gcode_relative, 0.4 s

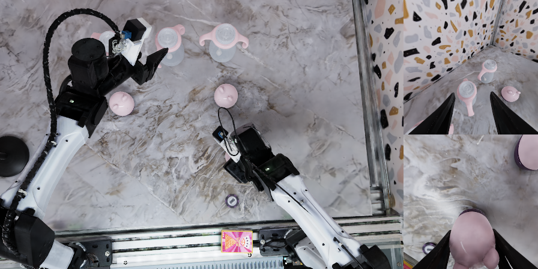R 245 -160 49, 18 18 -97, 71 -71 0, 66. L 511 40 222, 63 -67 -39, -72 -69 2, 58. Camera 221 -45 943, 10 -2 -99, -6 -100 1

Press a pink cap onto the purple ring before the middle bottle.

T1 G91 G1 X-15.5 Y-9.1 Z-18.1 A-2.4 B3.5 C-0.5 S54.8
T2 G91 G1 X-48.7 Y21.5 Z14.7 A0.0 B0.6 C0.4 S58.4
